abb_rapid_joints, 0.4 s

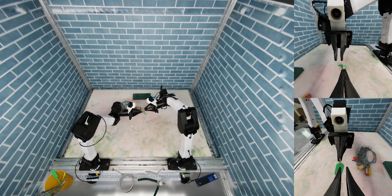R joints 14 114 88 -51 -70 -75, 354 -52 184, -15 93 -32, 99 16 -2, 12. L joints -24 109 48 53 59 5, 336 -7 171, 11 -99 -7, -99 -11 2, 2. Camera -131 -50 894, 65 -1 -76, -1 -100 1
T_ROB_R: MoveAbsJ [14.2,114.2,88.4,-50.6,-70.2,-74.8], vmax, fine, tool0;
T_ROB_R: g_MoveTo 11.8;
T_ROB_L: MoveAbsJ [-24.1,108.6,48.3,53.0,59.2,5.0], vmax, fine, tool0;
T_ROB_L: g_MoveTo 2.2;

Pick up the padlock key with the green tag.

T_ROB_R: MoveAbsJ [15.6,119.2,97.9,-65.6,-69.2,-81.1], vmax, fine, tool0;
T_ROB_R: g_MoveTo 11.2;
T_ROB_L: MoveAbsJ [-22.1,117.6,54.6,63.8,70.5,-2.0], vmax, fine, tool0;
T_ROB_L: g_MoveTo 0.0;
